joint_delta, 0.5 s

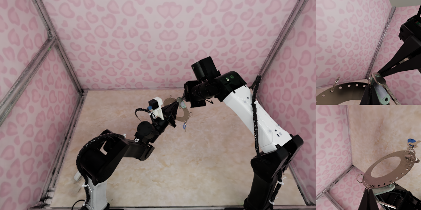R joints 31 107 122 -67 -4 107, 393 -54 310, 48 39 -79, -82 -14 -56, 1. L joints -38 109 48 83 5 -24, 387 -19 277, 68 -64 36, -73 -58 36, 2. Camera -123 56 879, 64 1 -77, -1 -100 -1

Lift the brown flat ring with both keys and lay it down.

R499504504500485511499 L498502503501494505498
